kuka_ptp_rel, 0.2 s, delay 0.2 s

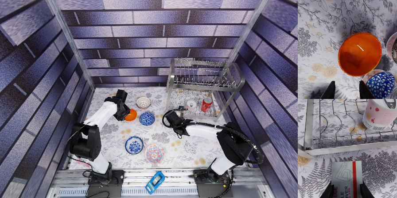R joints 41 94 49 -15 39 45, 337 -152 83, 70 -22 -68, -27 -96 3, 32. L joints -14 94 73 -52 0 -58, 350 224 125, 28 -5 -96, 66 -71 23, 37. Camera -130 56 884, 64 0 -77, -1 -100 -1

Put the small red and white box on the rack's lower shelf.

R: PTP_REL {A1 0.02, A2 0.13, A3 0.31, A4 -0.43, A5 -0.01, A6 0.11}
R: GRIP(29.3)
L: PTP_REL {A1 -0.04, A2 0.15, A3 0.32, A4 -0.28, A5 -0.08, A6 -0.04}
L: GRIP(37.8)
